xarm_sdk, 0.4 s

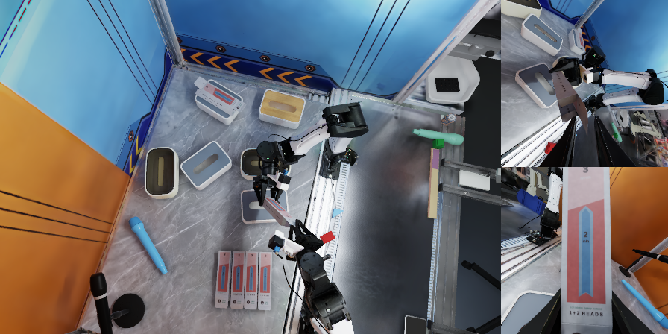R 235 -25 169, -12 99 -8, 86 15 48, 48. L 139 55 311, 35 -82 -46, -40 -57 72, 25. Camera 250 190 1299, 6 -28 -96, -98 -20 0
right.set_servo_cartesian([234.9, -24.9, 168.7, 99.7, -60.6, 178.5])
right.set_gripper_position(436)
left.set_servo_cartesian([138.8, 54.6, 310.7, 122.6, -31.9, 4.6])
left.set_gripper_position(232)

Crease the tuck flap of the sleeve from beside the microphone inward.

right.set_servo_cartesian([234.8, -25.0, 168.7, 99.6, -60.6, 178.6])
right.set_gripper_position(334)
left.set_servo_cartesian([136.9, 57.7, 312.4, 122.8, -31.8, 4.6])
left.set_gripper_position(219)
